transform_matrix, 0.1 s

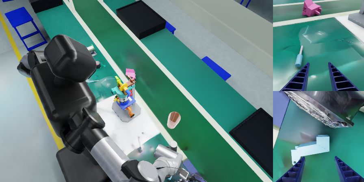R 272 -508 88, 10 -21 -97, -91 -41 -1, 57. L 138 363 38, 89 -33 -31, -34 -94 0, 38. Camera 26 -536 1228, 29 45 -84, 83 -55 0
right matrix: 0.392 -0.914 0.103 0.272 -0.890 -0.405 -0.210 -0.508 0.234 -0.010 -0.972 0.088; gripper: 0.057
left matrix: 0.288 -0.345 0.893 0.138 -0.104 -0.939 -0.329 0.363 0.952 0.001 -0.306 0.038; gripper: 0.038

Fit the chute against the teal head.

right matrix: 0.390 -0.915 0.106 0.271 -0.886 -0.404 -0.229 -0.516 0.252 -0.004 -0.968 0.082
left matrix: 0.295 -0.337 0.894 0.132 -0.103 -0.942 -0.321 0.381 0.950 0.002 -0.313 0.036; gripper: 0.037
